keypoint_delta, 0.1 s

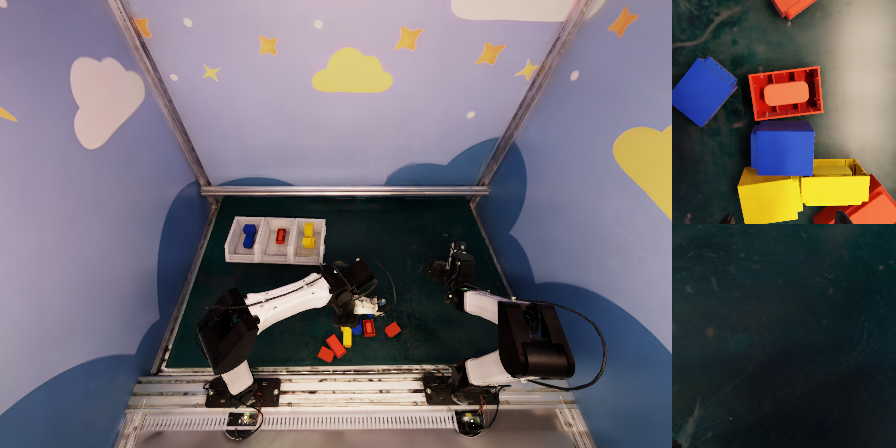R 393 846 486, 20 62 76, 97 1 -26, 97. L 50 813 294, 26 96 -2, -4 -1 -100, 46. Camera 908, 0 78 63, 100 0 0

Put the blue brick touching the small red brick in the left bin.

R500500500500499500500500500 L507524500498499492501499509
